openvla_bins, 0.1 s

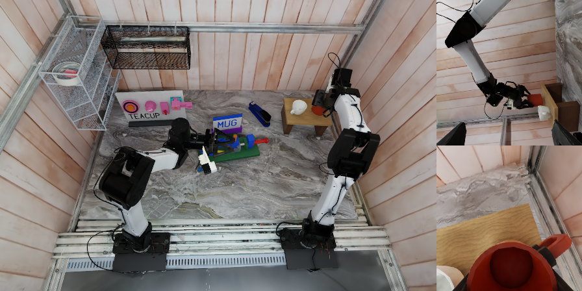R 459 -188 1051, 15 -8 99, 95 28 -12, 66. L 43 -2 857, 99 10 -5, 1 38 92, 80. Camera 950, 2 -54 -84

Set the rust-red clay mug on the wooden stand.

128 129 130 128 128 128 164 128 128 128 128 128 128 217
